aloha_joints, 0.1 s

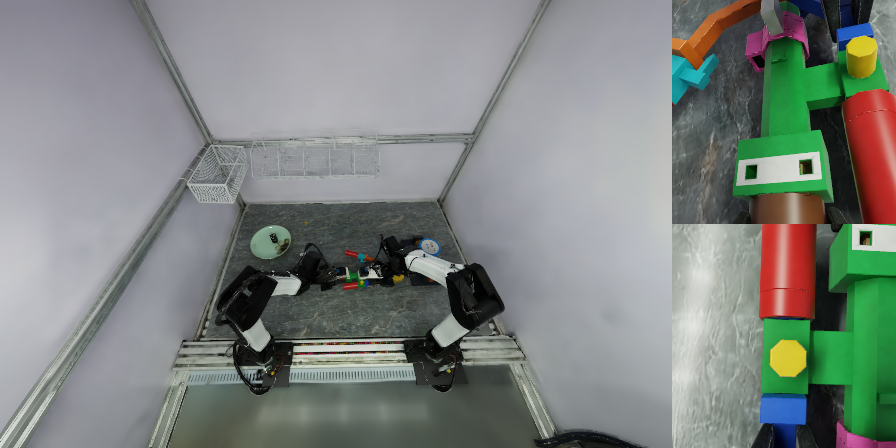R joints 23 94 53 -40 -31 -72, 245 -106 47, -6 53 -85, 99 13 1, 12. L joints -33 98 36 21 32 44, 271 20 40, 23 -79 -57, -97 -10 -24, 32. Camera -108 38 889, 62 0 -78, -2 -100 -1
[-0.569, 1.709, 0.620, 0.362, 0.560, 0.769, 0.35, 0.400, 1.641, 0.932, -0.697, -0.535, -1.261, 0.12]

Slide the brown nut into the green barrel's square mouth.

[-0.588, 1.713, 0.622, 0.396, 0.557, 0.751, 0.00, 0.408, 1.635, 0.936, -0.683, -0.552, -1.263, 0.00]
